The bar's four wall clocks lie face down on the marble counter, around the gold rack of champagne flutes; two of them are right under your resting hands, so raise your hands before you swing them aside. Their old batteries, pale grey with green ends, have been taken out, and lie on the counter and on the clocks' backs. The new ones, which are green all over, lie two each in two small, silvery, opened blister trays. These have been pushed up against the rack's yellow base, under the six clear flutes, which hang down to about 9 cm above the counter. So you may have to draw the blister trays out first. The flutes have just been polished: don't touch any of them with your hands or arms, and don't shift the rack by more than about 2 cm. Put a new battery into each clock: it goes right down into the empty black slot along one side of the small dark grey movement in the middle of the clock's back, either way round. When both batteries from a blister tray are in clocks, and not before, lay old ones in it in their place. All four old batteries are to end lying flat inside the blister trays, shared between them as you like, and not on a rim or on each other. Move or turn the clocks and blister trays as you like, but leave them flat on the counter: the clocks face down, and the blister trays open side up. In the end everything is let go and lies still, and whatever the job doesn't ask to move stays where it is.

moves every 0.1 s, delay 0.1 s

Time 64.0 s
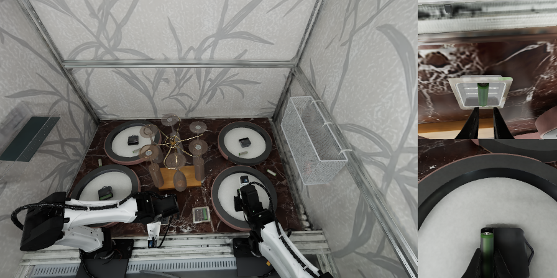C551 R540714338491572569599501513014 L447716315498596528400497502017

L504498502
L502498501
L501498501
L501498501
L501498501
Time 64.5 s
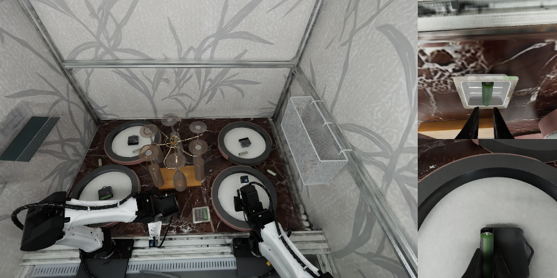C551 R540714338491572569599501513014 L448716316499596528400499502017

L502498500
L502498501
L502498501
L502497501
L502497501
L502498501
R499501499499500500514 L501500500497499499500
R500501499500500500511 L499503499494498499500
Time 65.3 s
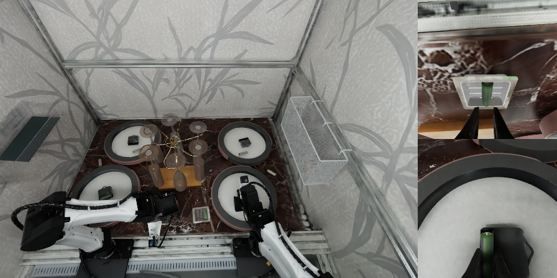C551 R540714338491572569599500513014 L448716316499596527400499503017

R500501499500500500509 L499505499493498499500
R502501500 L500506497493499499500
R501500500 L501507497495500500500
L501508497496501500500
L501509497
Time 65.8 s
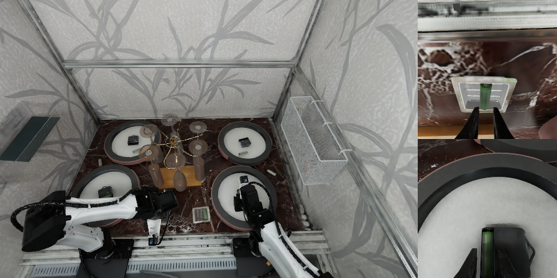C551 R540714338490572569599501514024 L448717315500598521400500500017

L500509498
L498510498
L497511497
L495514497499500503500
L494517496498500503500
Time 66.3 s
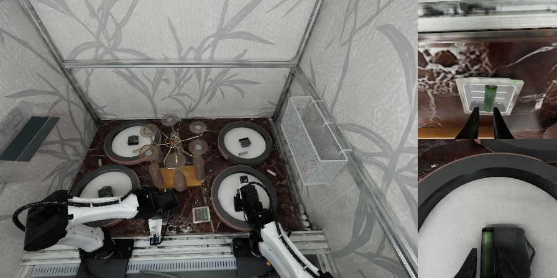C551 R540714338490572569599501514024 L449718316502598521400502501017

L495519496498500503500
L497518497499500503500
L497514498
L497511497
L497510497
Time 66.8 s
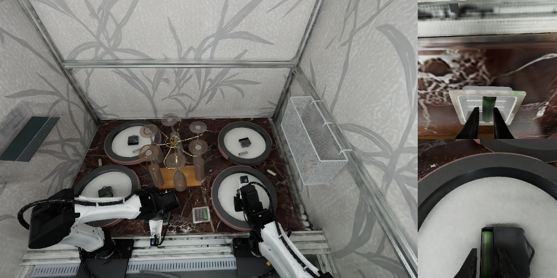C551 R540714338490572569599501514024 L449721316501598520400501501017

L497510497
L497510497
L497510497
L499509497
L499503498
hold
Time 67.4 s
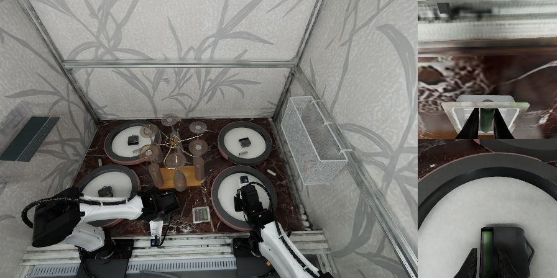C551 R540714338490572569599500514024 L448723316500598520400500500017

L498499498
L498499498
L499499498
hold
L499499499499500500483
L499499499499500500483
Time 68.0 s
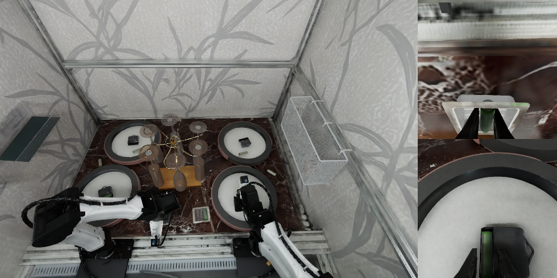C551 R540714338490572569599500513024 L448723316500598520400500500015

L499500499499500500487
L499499500500500500487
L499499500500500500487
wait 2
L499494500
L499490500
L500480501
L503471502
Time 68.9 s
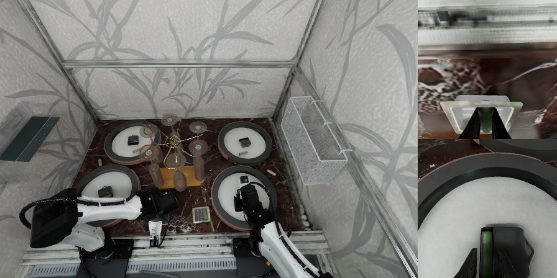C551 R540714338490572569599500513024 L447722315499598519400499500013

L500455505502496496490
L494444505504492493490
L473449508507476484490
L455459512509461477490
R500494500 L438484524507448477490
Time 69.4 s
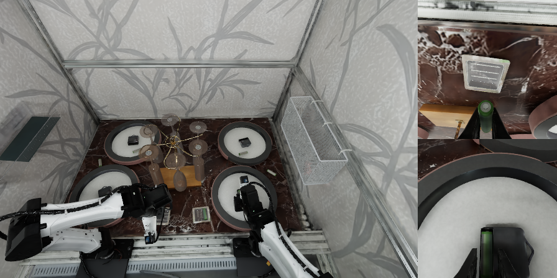C551 R540714338490572569599500513024 L444705316510596525402513488013

R500487500 L433504533504443481490
R498480499498500501495 L437512547500445483490
R495474499497499501495 L445510556499451482490
R488470500497499503500 L454499567502460478490
R482469501498499504500 L460493574504468476490
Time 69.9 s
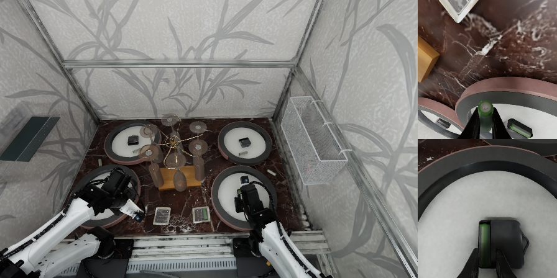C551 R541713335492576565599499513020 L414706329507594532444530423014

R470474495494499505500 L465482582505474476490
R462477491491500506500 L467470591508478477490
R455480488489502506500 L471465596507481480490
R454482487489505506500 L472467593504483483490
R453484487490507505500 L480474591499485490490
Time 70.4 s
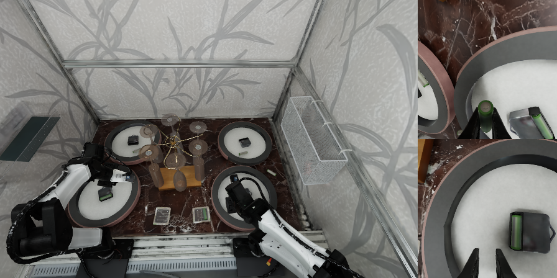C551 R528708329487585551598502521020 L397703357517593531488533407014

R453485487490508505500 L486480587494486495490
R452486487491508504500 L497489584491488503490
R452487487492508503500 L504498582488490511490
R455492487493508501500 L509509575487489511490
R457494488494508500500 L506518571487486510490
